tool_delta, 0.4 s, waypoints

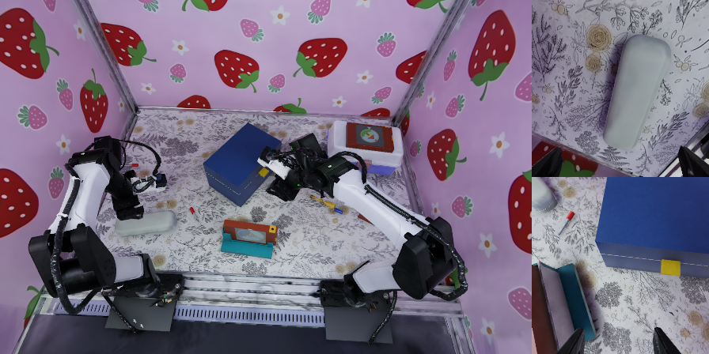R 33 711 453, -57 76 32, 49 0 87, 52. L -380 766 417, 1 99 12, 38 10 -92, 89. Camera 911, 1 83 56, 100 -1 0

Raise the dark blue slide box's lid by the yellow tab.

R491574572489512511499 L485514567486495527501
